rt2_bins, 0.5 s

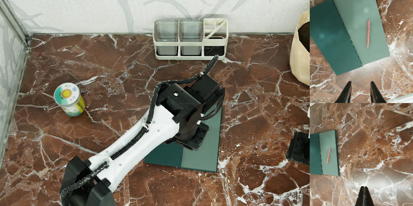R 316 -253 155, 41 26 -87, -15 -93 -34, 0. L 337 9 139, 8 -3 -100, -46 -89 -1, 30. Camera 0 -3 1043, 43 10 -90, 6 -100 -8

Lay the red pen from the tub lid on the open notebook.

0 128 128 128 128 128 128 255 127 128 129 128 128 129 174
